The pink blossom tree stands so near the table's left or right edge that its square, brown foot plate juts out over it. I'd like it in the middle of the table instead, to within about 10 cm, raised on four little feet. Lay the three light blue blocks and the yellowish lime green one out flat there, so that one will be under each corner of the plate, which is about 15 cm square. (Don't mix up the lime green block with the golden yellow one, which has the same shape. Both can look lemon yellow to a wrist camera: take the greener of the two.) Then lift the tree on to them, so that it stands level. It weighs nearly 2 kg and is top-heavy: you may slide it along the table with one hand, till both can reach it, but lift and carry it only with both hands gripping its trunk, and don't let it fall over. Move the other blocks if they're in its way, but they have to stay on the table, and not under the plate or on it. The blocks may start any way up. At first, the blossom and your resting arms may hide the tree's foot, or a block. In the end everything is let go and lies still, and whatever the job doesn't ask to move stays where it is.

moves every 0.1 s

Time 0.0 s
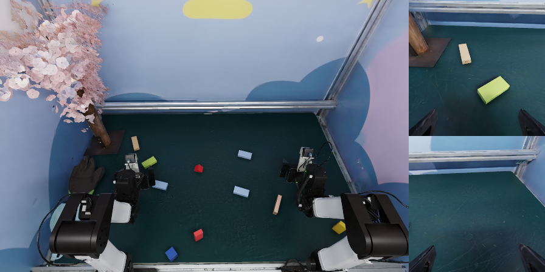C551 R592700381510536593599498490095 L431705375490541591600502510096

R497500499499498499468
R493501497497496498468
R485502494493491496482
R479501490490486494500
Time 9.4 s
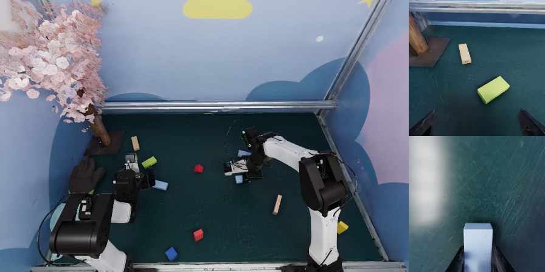C551 R540718369477597497488500599028 L431705375490541591600502510096

R500507500499499503490
R500505500499499503490
R499502501499499503490
R500501500
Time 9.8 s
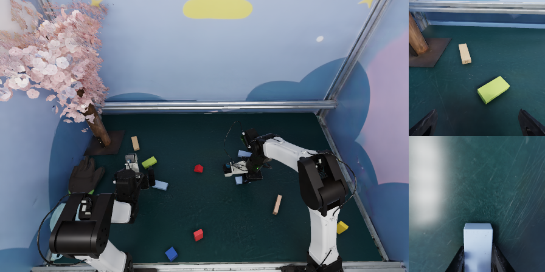C551 R540719369477597497487500599028 L431705375490541591600502510096

R500500500
hold
hold
hold
R499500500499499501520
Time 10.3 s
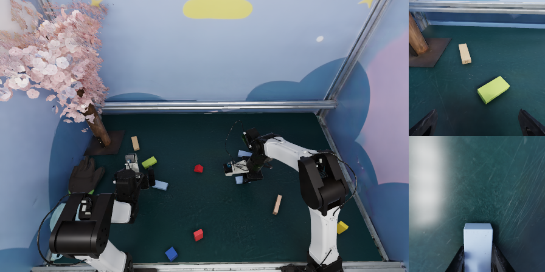C551 R540719369475597496487501599028 L431705375490541591600502510096

R499500499500499501520
R499500500500500500517
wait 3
R501494500
R501489500
R504479505500504502500
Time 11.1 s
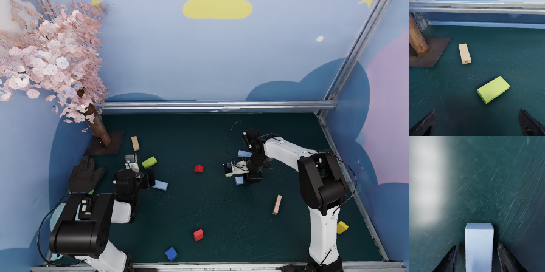C551 R540719368475597495486502599046 L431705375490541591600502510096

R506469511501508504500
R508465526502513508518
R510466536503517510518
R507472532502514509509
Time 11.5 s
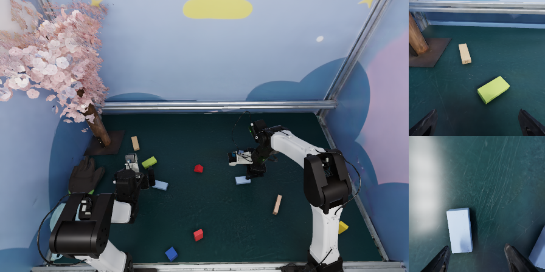C551 R543712377468595501498499600063 L431705375490541591600502510096

R507481532501514509500
R506490532498514509500
R506494532498515509500
R507493532499514509500
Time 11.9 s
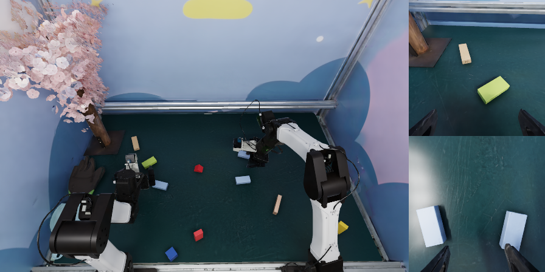C551 R546709388461592506511499599063 L431705375490541591600502510096

R505491527499512508500
R502489525500510507500
R501491521500509506500
R501493516499508505500
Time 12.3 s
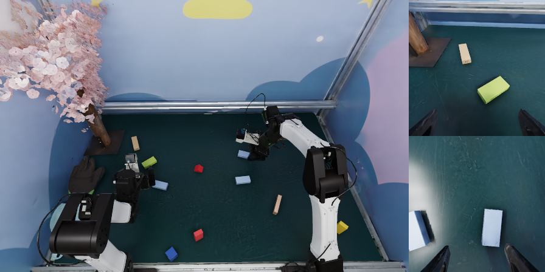C551 R547707394456589510520499598063 L431705375490541591600502510096

R501494513499506504500
R501495512500506504500
R501495511500505504500
R501494512500505504500
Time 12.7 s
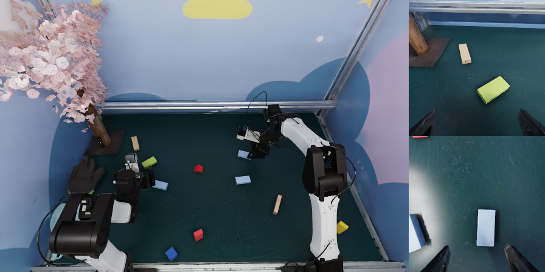C551 R548707397454588511525500597063 L431705375490541591600502510096

R501494515501505503500
R501494512501505503500
R501495508500504502500
R500496506500503502500
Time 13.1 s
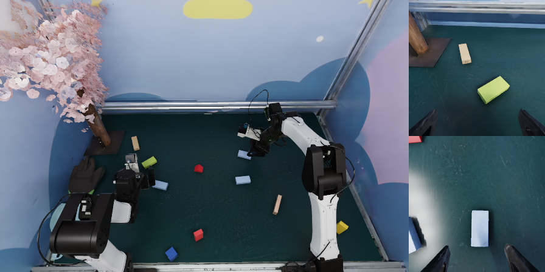C551 R548706400453587513527501596063 L431705375490541591600502510096

R500496505
R500496505
R500496505
R500497504
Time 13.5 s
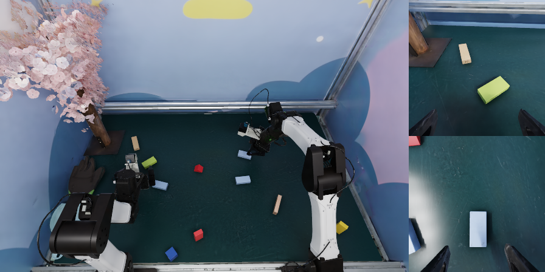C551 R548706400452587513529501596063 L431705375490541591600502510096

R500498502
hold
hold
R498508501
R497517502
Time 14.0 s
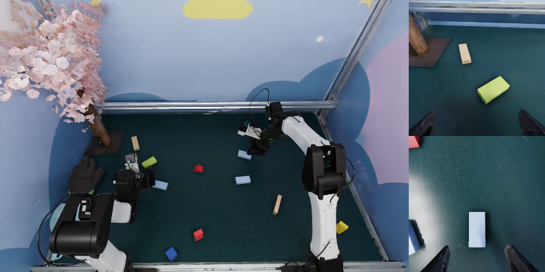C551 R548706401452587514530501596063 L431705375490541591600502510096

R495525503
R494530500
R494528499
R493523499
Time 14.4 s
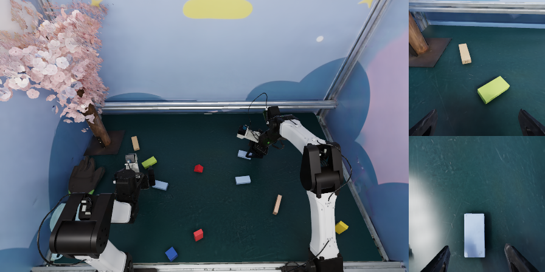C551 R548713402452587514531502595063 L431705375490541591600502510096

R493517500
R493515499
R493515498
R493516497
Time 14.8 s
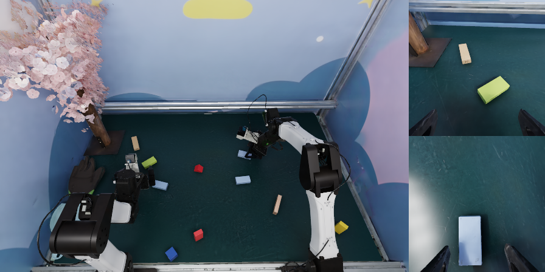C551 R548716403452586515531501595063 L431705375490541591600502510096

R492517496
R493516495
R493513495
R494509495
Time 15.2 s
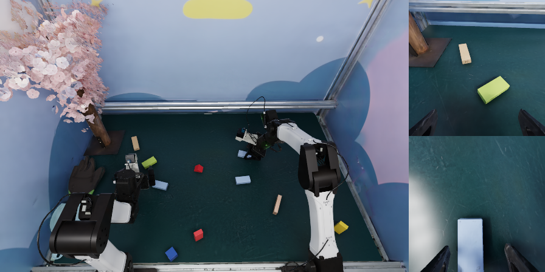C551 R547718403452586515531501595063 L431705375490541591600502510096

R495508495
R495508494
R495508494
R496506495
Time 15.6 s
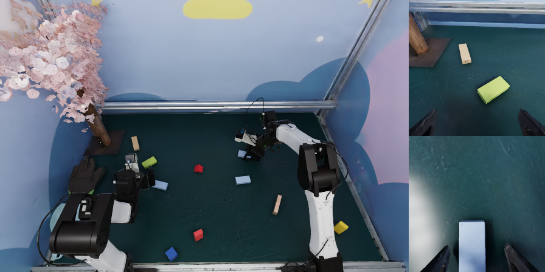C551 R546719402452586514530501595063 L431705375490541591600502510096

R498503498
hold
R502502500
R502502500
R502501500
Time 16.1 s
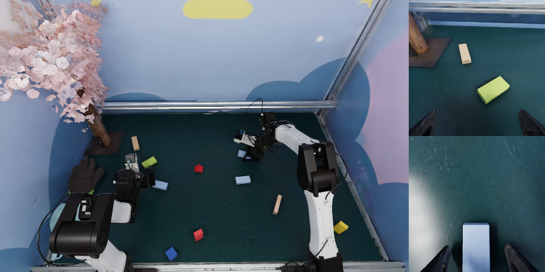C551 R545720402452586514530502595063 L431705375490541591600502510096

hold
hold
hold
R500500500500500499460
R500500500500499500460
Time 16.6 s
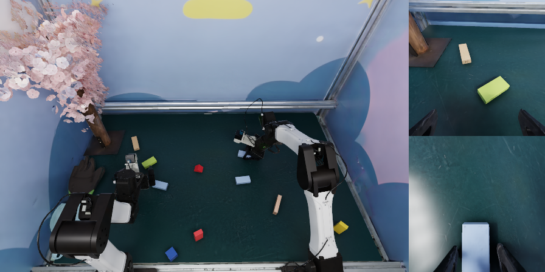C551 R546720402452587514530501595036 L431705375490541591600502510096

R500500500501499500460
R500500501501500500473
R499499500500500500474
R500500499500500500474
hold
R500495500
R500490500
R498480499500496500490
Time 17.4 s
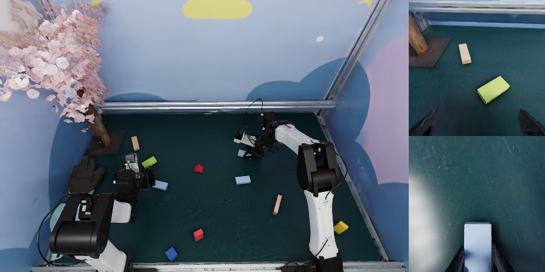C551 R546720402452587514530501595028 L431705375490541591600502510096

R497469499500493500490
R489466498501487500490
R482470494501482501490
R474484486498477501490
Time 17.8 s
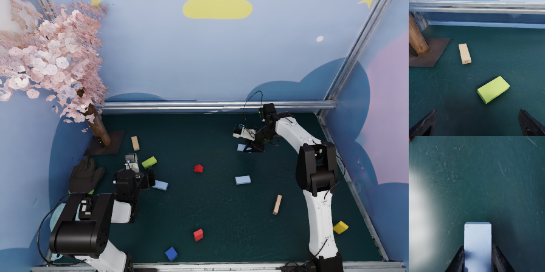C551 R543711404452587512519497598028 L431705375490541591600502510096

R468494480496474501490
R476498481496480501490
R482503482496482501490
R487504485497484502490
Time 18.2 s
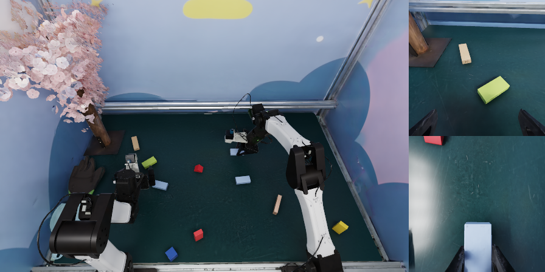C551 R535713400452588499498500600028 L431705375490541591600502510096

R490501492499487503490
R493504493499491503490
R495503494499494503490
R495503496499495503490
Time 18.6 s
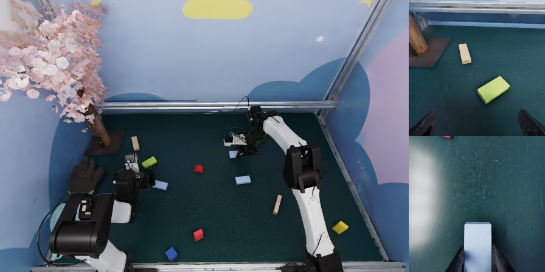C551 R535715399452588496491500600028 L431705375490541591600502510096

R495505496499496503490
R495507496499496503490
R495503497499497503490
R495503497499498503490
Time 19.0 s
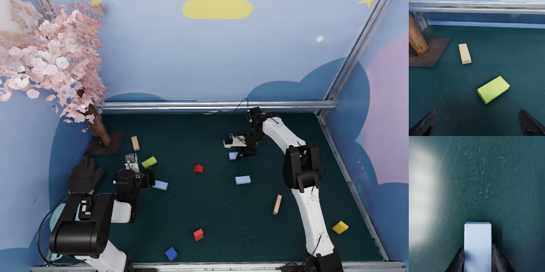C551 R535718399452588494488500599028 L431705375490541591600502510096

R495505497499498503490
R495505497499498503490
R495503497499498503490
R495501497499499503490
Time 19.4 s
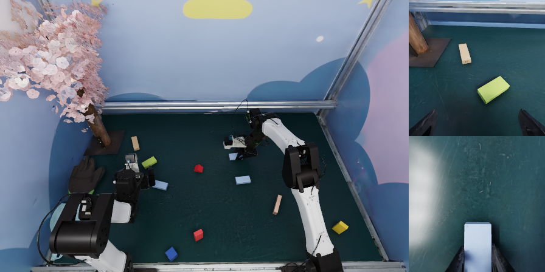C551 R535719399452588494488500599028 L431705375490541591600502510096

R495499497499499503490
R495498497498499503490
R496498497
R497498498
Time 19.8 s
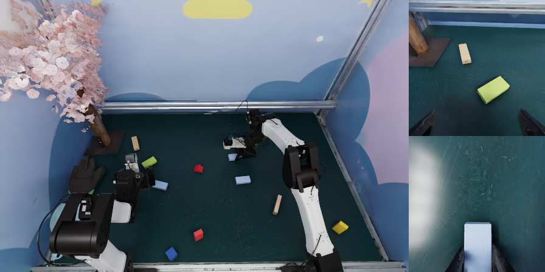C551 R534720398451587493487501599028 L431705375490541591600502510096

R498497499
R499497499
R499497500
R500498500
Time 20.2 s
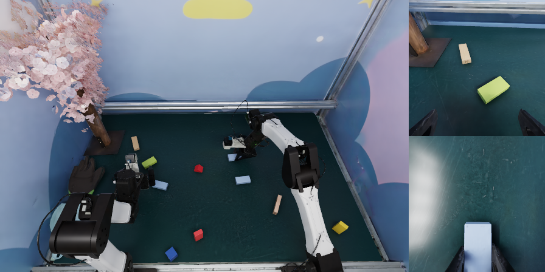C551 R534720398450586492487502599028 L431705375490541591600502510096

hold
hold
hold
R500500501501500499520 L500500501499502501467
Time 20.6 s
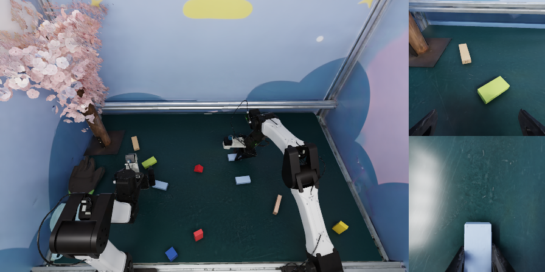C551 R534719398450586492487502599028 L431705375490541591600502510088

R500500501501500499520 L501500502497504501467
R502495501501500500517 L501500505494510503483
R504490501 L503497509491515504500
R507479500502503503500 L505493511490520505500
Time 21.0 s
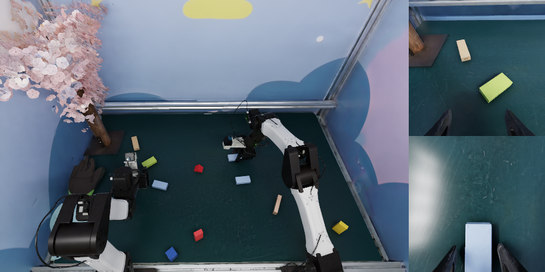C551 R533719397450586492487502599046 L430706377495547588600505503064

R510469500503506506500 L509495510488524505500
R514463496505511511540 L511500507485526506500
R518455497508515515540 L513504504483527506500
R519453499511519518531 L514506502482527506500
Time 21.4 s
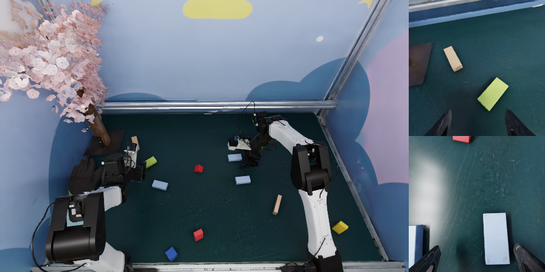C551 R538714391443582494495504600087 L430703382510556582598510482064

R516454504514520520512 L513509500482527505500
R514459504514520521506 L512513498480527505500
R513462504514519522500 L512514497480527504500
R513462504514519522500 L512511497480527504500
